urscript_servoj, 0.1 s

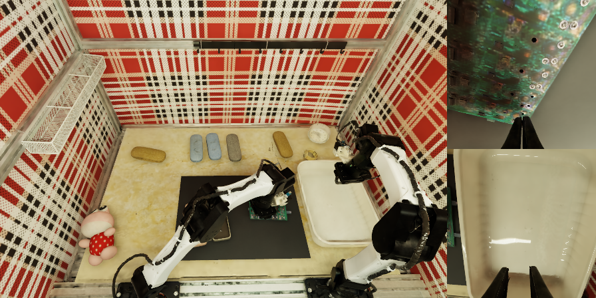R joints -12 92 86 -74 -2 -17, 314 -361 174, 16 2 -99, 9 -100 0, 20. L joints -56 139 122 -76 -2 16, 257 -75 37, -2 6 -100, -96 -29 0, 4. Camera -128 80 895, 64 -3 -77, -2 -100 1
servoj([-0.2179, 1.6124, 1.4927, -1.2993, -0.0434, -0.3050]) # right
rq_move(201) # right
servoj([-0.9830, 2.4246, 2.1255, -1.3245, -0.0321, 0.2874]) # left
rq_move(245) # left

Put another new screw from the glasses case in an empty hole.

rq_move(200) # right
servoj([-0.9838, 2.4304, 2.1064, -1.3087, -0.0367, 0.2912]) # left
rq_move(255) # left
